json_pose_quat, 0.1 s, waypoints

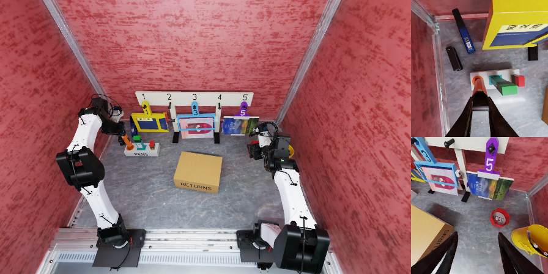R 356 -298 236, 80 21 -57, 26 -97 0, 64. L 472 391 183, 39 -5 -92, -8 -100 3, 25. Camera -125 -63 881, 63 0 -77, 1 -100 0
{"right": {"position": [0.356, -0.298, 0.236], "rotation": [0.058, -0.878, -0.115, -0.462], "gripper": 0.064}, "left": {"position": [0.472, 0.391, 0.183], "rotation": [0.020, 0.979, -0.034, 0.201], "gripper": 0.025}}

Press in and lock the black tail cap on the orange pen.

{"right": {"position": [0.357, -0.299, 0.235], "rotation": [0.061, -0.878, -0.118, -0.460], "gripper": 0.065}, "left": {"position": [0.470, 0.391, 0.183], "rotation": [0.020, 0.979, -0.034, 0.198], "gripper": 0.000}}
